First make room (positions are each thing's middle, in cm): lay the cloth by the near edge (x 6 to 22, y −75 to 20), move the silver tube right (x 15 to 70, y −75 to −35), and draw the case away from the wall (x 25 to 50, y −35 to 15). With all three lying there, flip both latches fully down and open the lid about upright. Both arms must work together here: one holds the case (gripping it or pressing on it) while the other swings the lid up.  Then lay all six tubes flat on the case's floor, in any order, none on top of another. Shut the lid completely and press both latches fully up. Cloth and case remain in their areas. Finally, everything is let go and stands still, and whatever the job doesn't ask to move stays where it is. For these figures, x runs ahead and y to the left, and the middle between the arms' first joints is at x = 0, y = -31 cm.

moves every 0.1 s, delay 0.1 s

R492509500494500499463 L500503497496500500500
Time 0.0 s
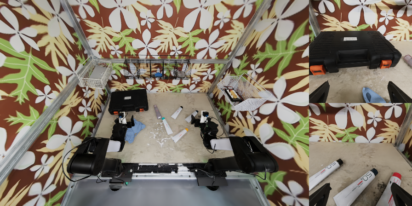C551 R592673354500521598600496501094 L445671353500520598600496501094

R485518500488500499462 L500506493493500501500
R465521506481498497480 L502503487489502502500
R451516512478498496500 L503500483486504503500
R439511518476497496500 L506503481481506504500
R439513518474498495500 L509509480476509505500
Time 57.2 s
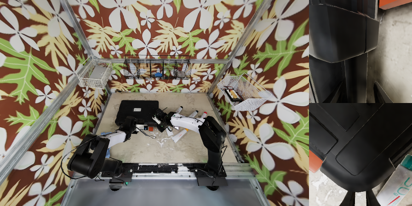C551 R515694336481597518572501570015 L465694346519574564499566424049

R496510503 L500504503
R497509502 L500502503
R498509502 L500502503
R498509502 L500502503
R498509502 L500502503
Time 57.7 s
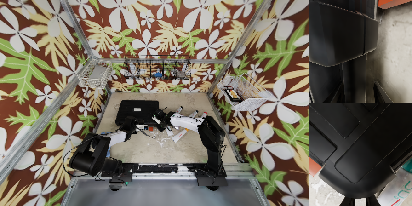C551 R515695336481597518572501570015 L465695346519575564499565424049

R499508501 L499501503
R499505501 L499500502
R499501501 L499500502501500501460
R498499502 L499500502501500501460
R493496506503499502500 L499502499499501501470
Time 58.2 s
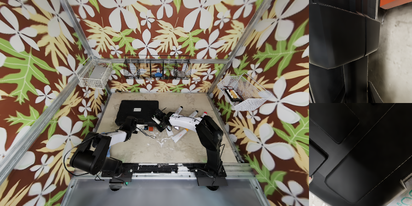C551 R514697337482597518572501570015 L465695347520574565498566425024

R489494511505499504500 L500501499499501501483
R486492513506499506500 L504504495498504500483
R484491515507499506500 L509506491496507500483
R480488519508499508500 L511507488495508499490
R477486522509499509500 L513509486494510499490
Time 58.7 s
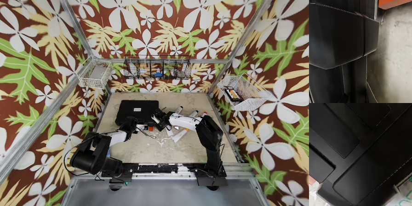C551 R513696338480596519572501570015 L466695347520574565498566425018

R477486521509500509500 L512509486494510499490
R477486521509500509500 L512509486494509499490
R477486522510500510500 L512509486494509499490
R477486521510500510500 L512509486494509499490
R477486522510500510500 L512509486494509499490
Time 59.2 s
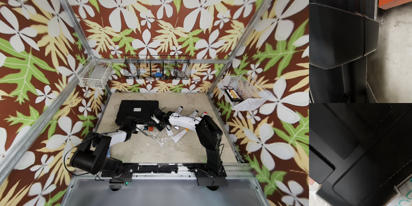C551 R513696338481596519572501570015 L465695347520574565498566425018

R477486522510500510500 L512509486494509499490
R477486522510500510500 L512509487494509499490
R477486521510500510500 L512509487494509499490
R476480523510500510500 L512509486494510499490
R474474524511500510500 L513509486494510499490
R471467527512500512500 L513509485494510499490
R468460530514500514500 L514509485494510499490
R466453532517500517500 L513509486494510499490
R465447534521500521500 L512509486494509499490
R462439536524500524500 L512509487494509499490
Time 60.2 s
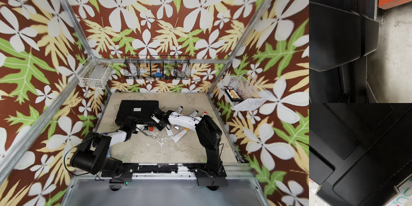C551 R513695338483597517572500570016 L465695347520574565498566425018

R460430539528500528500 L511509487495509499490
R459422540534500534500 L511508488495508499490
R459417540539500539500 L510508488495508499490
R461416539542501541500 L509507489495507499490
R463415538542501541500 L508507490496507500490
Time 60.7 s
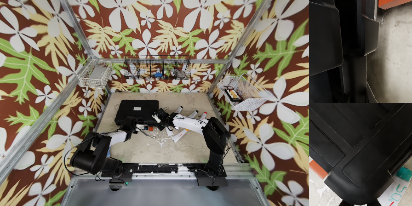C551 R512690340470590530572501570016 L466695347520574564498566425018

R465415537542501541500 L507506491496506500490
R468414535542501541500 L506506492496505500490
R470410534543501542500 L505505493497505500490
R473405533544501543500 L504505494497504500490
R475403532544501543500 L503504494497503500490
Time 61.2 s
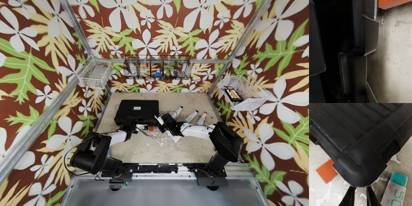C551 R511688341451572549571501570017 L465695347520574564498566425018

R478400530545501543500 L502504495498503500490
R480397530544501543500 L502503495498502500490
R482397529544502543500 L501503496
R484402529542501541500 L501503496498502501490
R486409527540501539500 L502502495499502501490
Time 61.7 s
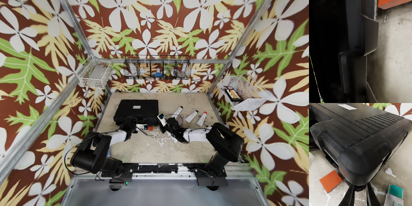C551 R510683344438546563571500570017 L465695347519574565499566425018

R489417526534500533500 L504502494498503500490
R491422525529500527500 L505502493498504500490
R493423528521500520500 L504502494499503500490
R493427532514500513500 L503501495
R493429538509500508500 L503501495
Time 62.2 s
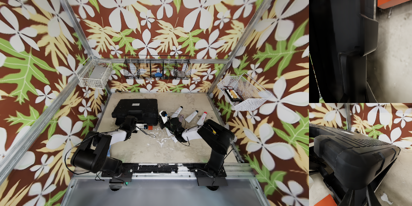C551 R508673353432520570572501570017 L464695348517574565500566425018

R495433538504499504500 L503501495
R498432541501503501500 L503501495
R501431545500506499500 L503501495
R502436548499509497500 L503501495
R504443548497511496500 L503501495
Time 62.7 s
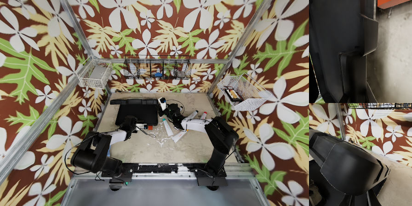C551 R505655371435520573575501567017 L464695348517574565500566425018

R504454549497512496500 L503501495
R506472551495512495500 L503501495
R507493548493511494500 L503501495
R508503543492510494500 L503501496
R506504538494508496500 L502501497
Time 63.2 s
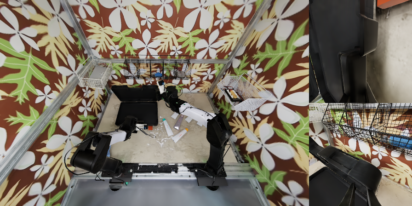C551 R504635392443521580581500558016 L464695348518574565499566425018

R505501535496506497500 L502501498
R504499530498504499500 L502501498
R503497525499503500500 L502501499
R501499514
R499500505
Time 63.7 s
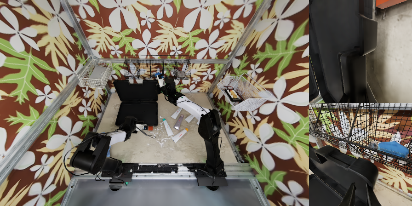C551 R505633406449523583585500553016 L464695347518574565498566425018

R498502499
R499501499
hold
R498500499
R498499499
R498499499
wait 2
R504495495502500502500 L500501498499500500528
R509490491504500503500 L499502497499500500528
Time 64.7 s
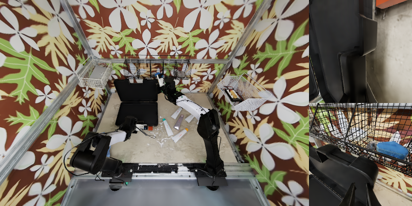C551 R505634407449524583585500552016 L464695347519574564497566425020

R526496476503501503500 L495498490497499501523
R541493462504503503500 L481491491497490502500
R564491459501511504540 L475478483497486502500
R578489465500519506540 L471470477496483502500
R585498473496526506521 L490468484496476497510
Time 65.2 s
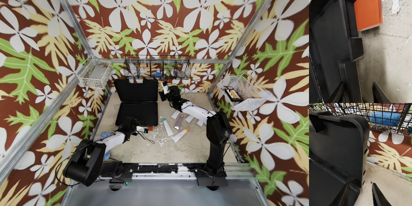C551 R518645394454533582588501548045 L468690340528575560488564424045

R588514476492529504500 L509472494494470492510
R588523477489530503500 L533484511490463487506
R588529475487531503500 L543489527490455484500
R589531473486531502500 L549493537490451483500
R588532471486531502500 L551495540490449483500
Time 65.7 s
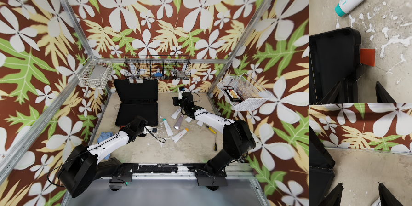C551 R551654385484544588599508515055 L488683334531580551501554416055

R587535469485530501500 L551493542492449482500
R586537468485530501500 L553493543493450482500
R585538467485529501500 L554496542493450483500
R584539466485529501500 L556498543492451483500
R582539465485528501500 L556501543492451484500
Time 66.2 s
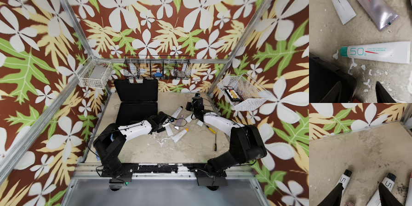C551 R584668376515561578596508475055 L521683340531584544537532413055

R579538465485528500500 L555503543492452484500
R568536469486524500500 L553504543493454485500
R558537471487521500500 L551505543494456486500
R539532476489514500500 L540503542496461488500
R525522482492510499500 L529502540498465490500
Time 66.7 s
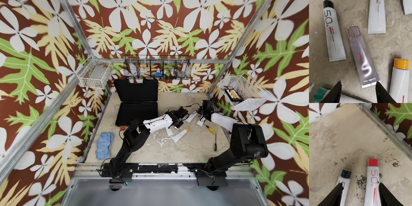C551 R612680367536572559583504445055 L553684347534585540567508426055

R512513486495505499500 L512501537501470493500
R507509489496503499500 L503499536503474495500
R506506490497503499500 L492501532505477497500
R505506490497502499500 L488503531505480499500
R505506490497502499500 L486504530506481500500
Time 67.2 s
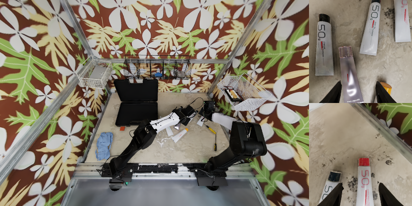C551 R616683366539574555580502441055 L563683350536584540576498435055

R505506490497502499500 L486504530506481500500
R504506491497502499500 L487503531507481500500
R502505492497501499500 L487503531507482500500
R501502496 L487502529507483500500
R500500498 L488500525507485500500
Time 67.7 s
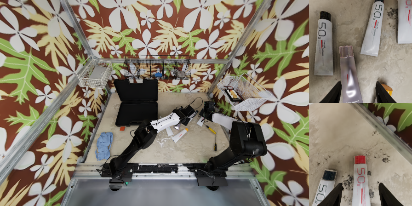C551 R617685364540575553579500439055 L563684351534585541579497438055

L489495523507488500500
L492494518506491500500
L494495511505494501500
L497498505504497502500
L498501501
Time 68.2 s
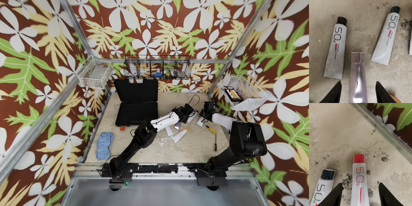C551 R617685363541575552579499439055 L561683357530582549585499448055

hold
L500502498
L500501498
L500501498
L500501498
L500501498
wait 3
R502507506502499500500 L504510502500501499500
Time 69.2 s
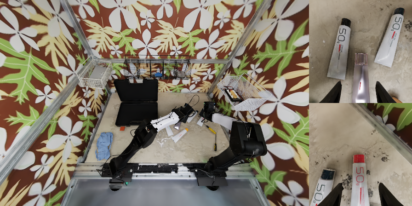C551 R617685363541575552579499439055 L560683358528581551586502449055

R504514512504499499500 L508519505
R505526515504498500500 L510531507
R507536516 L511540508499502499500
R506537513501498500500 L509534508
R504531512501498500500 L509523508500501498500
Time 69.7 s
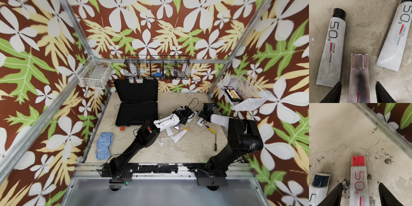C551 R619692365541575552579499439055 L562694359527583549585503448055

R502520511501498501500 L507510508501501497500
R501515509 L506504507
R501510507 L504500506
R500508507 L503499505
R499508506 L502500504
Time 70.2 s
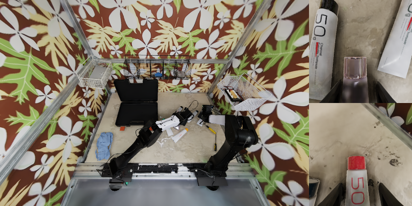C551 R620698366542575552579499439055 L563699360529582550585502447055

R499508505 L501500503
R499508504 L500501503
R499508504 L500501503
R499507504 L500501502
R499503503
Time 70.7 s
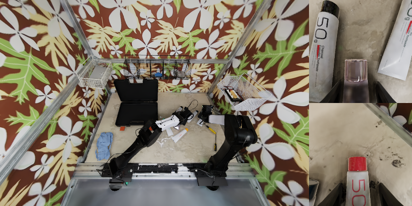C551 R620699367541575553580499439055 L563699361530582550585501447055

R499500503
R499499502
hold
hold
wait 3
R500499501500500500469 L501499500500500500468
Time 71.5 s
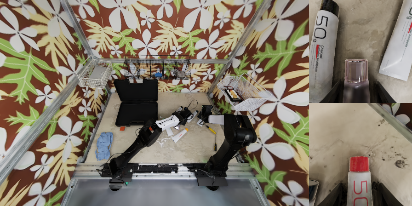C551 R620700367540575553580500440056 L563700361530582549585501447055

R500499501500500499469 L501499500500500500468
R500499501500500500483 L500499500500500500483
R500499500500500500494 L499499499500499501495
R500499500500500500495 L499499499500499501495
R500499500500500500495 L499499499500499501495
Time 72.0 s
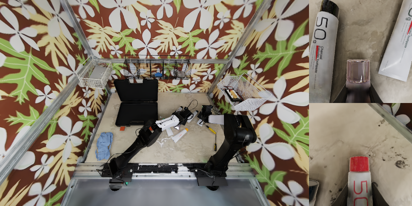C551 R620700367540575553580500440030 L564700361530582549585501447029

R500500499499500500505 L499499500500499501505
R500501498 L498500500
R499493493497500500500 L495491498499499501500
R499485488495500500500 L492482496
R498465483494500500500 L487463491499499502500
